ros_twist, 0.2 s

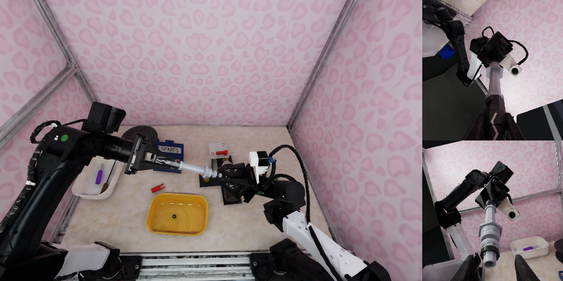R 170 -81 367, 10 95 31, 98 -4 -22, 44. L 181 71 420, -12 -95 -29, 79 -27 56, 22. Camera -105 -28 828, 66 -4 -75, -2 -100 3

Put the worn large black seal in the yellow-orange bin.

right_twist: {linear: {x: -0.008, y: 0.025, z: 0.006}, angular: {x: 0.00, y: 0.00, z: 0.09}}
right_gripper: {position: 0.044}
left_twist: {linear: {x: 0.000, y: 0.000, z: 0.000}, angular: {x: 0.00, y: 0.00, z: 0.00}}
left_gripper: {position: 0.000}
